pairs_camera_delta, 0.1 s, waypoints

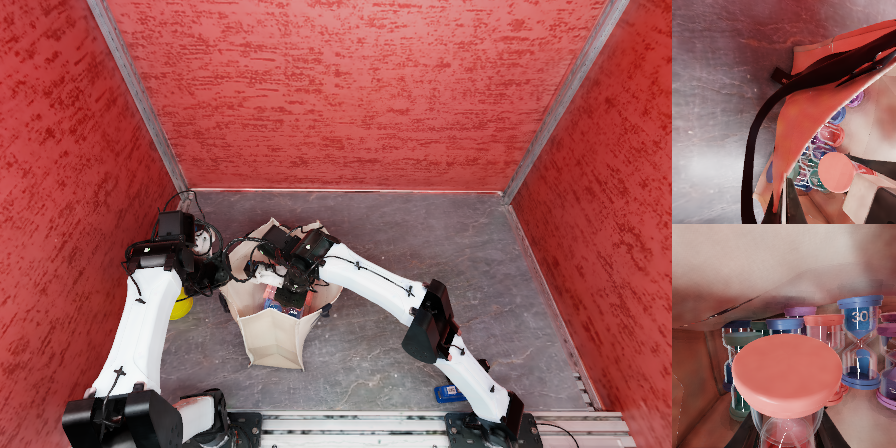R -117 179 823, -32 55 77, 23 -75 62, 35. L -250 122 775, 22 25 94, 92 -36 -12, 2. Camera 888, 2 -63 -77

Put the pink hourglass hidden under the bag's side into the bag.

R: position x=-7 y=+21 z=+20 rotation rx=+0.7 ry=+0.0 rz=-4.1 grip=-4 | L: position x=-1 y=+0 z=+0 rotation rx=-0.4 ry=+0.0 rz=+0.4 grip=-2
